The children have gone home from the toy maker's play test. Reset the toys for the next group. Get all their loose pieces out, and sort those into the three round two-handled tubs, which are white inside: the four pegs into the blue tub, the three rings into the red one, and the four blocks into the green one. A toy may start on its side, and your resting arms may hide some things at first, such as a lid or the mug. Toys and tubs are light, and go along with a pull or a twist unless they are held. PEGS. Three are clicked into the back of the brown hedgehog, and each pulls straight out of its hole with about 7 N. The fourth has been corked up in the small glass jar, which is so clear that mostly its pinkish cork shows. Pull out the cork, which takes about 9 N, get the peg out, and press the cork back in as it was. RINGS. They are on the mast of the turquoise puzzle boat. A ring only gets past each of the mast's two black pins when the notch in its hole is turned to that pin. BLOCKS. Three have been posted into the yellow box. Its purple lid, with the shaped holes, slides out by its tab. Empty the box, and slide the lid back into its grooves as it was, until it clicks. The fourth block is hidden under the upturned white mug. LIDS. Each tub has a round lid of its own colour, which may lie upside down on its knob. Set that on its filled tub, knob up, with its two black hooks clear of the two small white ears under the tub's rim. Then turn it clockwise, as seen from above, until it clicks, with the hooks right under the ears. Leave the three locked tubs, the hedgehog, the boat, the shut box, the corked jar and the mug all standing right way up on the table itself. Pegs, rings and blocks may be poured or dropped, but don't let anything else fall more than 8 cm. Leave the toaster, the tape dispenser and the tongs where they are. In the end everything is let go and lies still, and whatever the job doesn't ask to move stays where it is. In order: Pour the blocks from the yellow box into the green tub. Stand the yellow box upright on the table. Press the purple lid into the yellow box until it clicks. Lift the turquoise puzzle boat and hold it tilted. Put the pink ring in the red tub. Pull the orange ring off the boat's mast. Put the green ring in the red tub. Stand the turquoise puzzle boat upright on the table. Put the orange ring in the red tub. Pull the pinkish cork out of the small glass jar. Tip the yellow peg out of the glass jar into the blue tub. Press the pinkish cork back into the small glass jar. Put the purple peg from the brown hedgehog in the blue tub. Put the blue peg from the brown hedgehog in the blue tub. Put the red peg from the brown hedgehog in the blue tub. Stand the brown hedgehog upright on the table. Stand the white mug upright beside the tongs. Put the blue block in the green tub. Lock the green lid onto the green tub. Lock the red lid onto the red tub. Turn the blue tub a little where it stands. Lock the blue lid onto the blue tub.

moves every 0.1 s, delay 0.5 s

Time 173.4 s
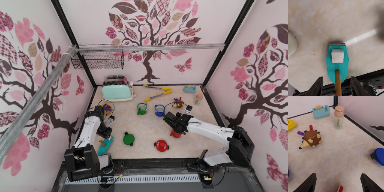C550 R580679357550558564582493442076 L436702324501600499593498464043

R530507559490491519505
R531507559495490517500
R531507560499490516500
R526506556503490512500
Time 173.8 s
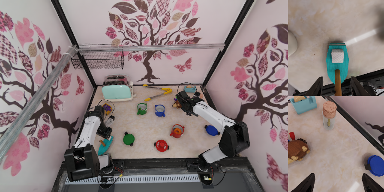C550 R595677375548576544577487438077 L436702324501600499593498464043

R523505553506491510500
R515504542507493507500
R511501536508495506500
R504500527507496504500
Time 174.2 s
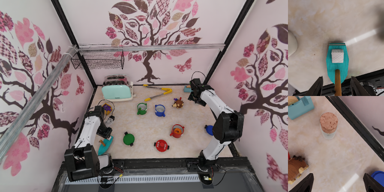C550 R610678392536586536580492440082 L436702324501600499593498464043

R500499521506497504500
R498500518505497503500
R498500516505498503500
R498501516505498503500
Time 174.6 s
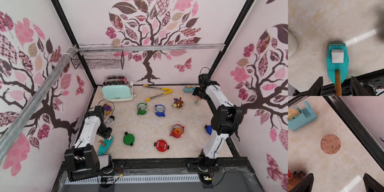C550 R618679402529587539582498443082 L436702324501600499593498464043

R498501515505499503500
R499501513504499503500
R500500509503500502500
R501499505
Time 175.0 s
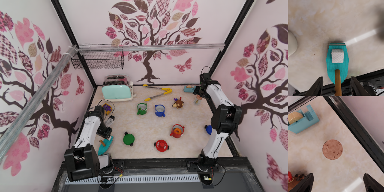C550 R619679403528587540583499445082 L436702324501600499593498464043

R500499502
hold
hold
hold
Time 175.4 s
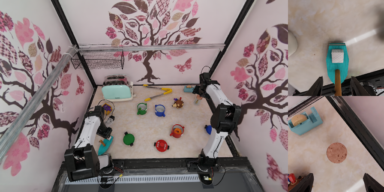C550 R618680407525587543584502446082 L436702324501600499593498464043

R503509503
R506518507
R509528511
R511535512
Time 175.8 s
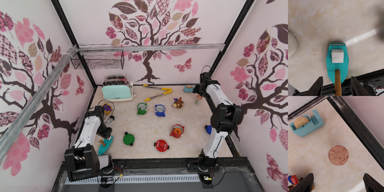C550 R618679407525586544584504446082 L436702324501600499593498464043

R511535511
R509532510
R507526508
R506522506
R503516502
R502512500
